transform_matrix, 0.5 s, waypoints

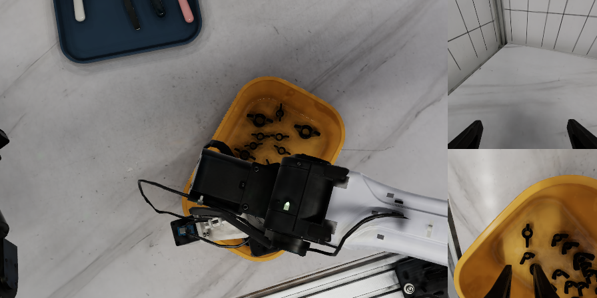R 161 -28 64, -2 16 -99, 100 -3 -2, 26. L 395 349 99, 89 33 -32, 35 -94 3, 92. Camera 156 8 772, 14 -3 -99, -29 -96 -1
right matrix: 0.037 0.999 -0.017 0.161 0.986 -0.033 0.163 -0.028 0.162 -0.023 -0.986 0.064; gripper: 0.026
left matrix: 0.292 0.353 0.889 0.395 0.139 -0.935 0.326 0.349 0.946 0.029 -0.322 0.099; gripper: 0.092

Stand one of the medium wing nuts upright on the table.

right matrix: 0.046 0.999 0.016 0.166 0.977 -0.048 0.206 -0.019 0.206 0.006 -0.978 0.028; gripper: 0.027
